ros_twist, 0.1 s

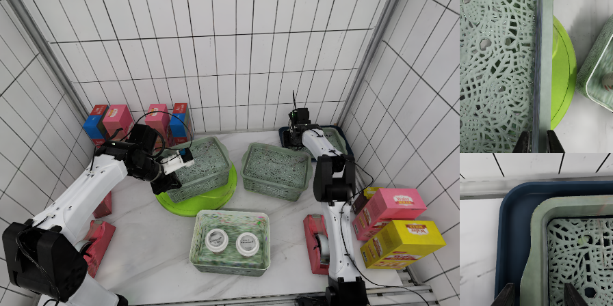R 642 -316 32, 59 -3 -80, -4 -100 0, 44. L 339 141 191, 20 -44 -88, -92 -38 -2, 17. Camera -94 -15 818, 66 -2 -75, -6 -100 -2

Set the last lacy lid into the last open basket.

right_twist: {linear: {x: 0.002, y: -0.002, z: 0.008}, angular: {x: 0.00, y: 0.00, z: 0.00}}
right_gripper: {position: 0.044}
left_twist: {linear: {x: 0.012, y: 0.030, z: 0.003}, angular: {x: 0.00, y: 0.01, z: -0.23}}
left_gripper: {position: 0.016}
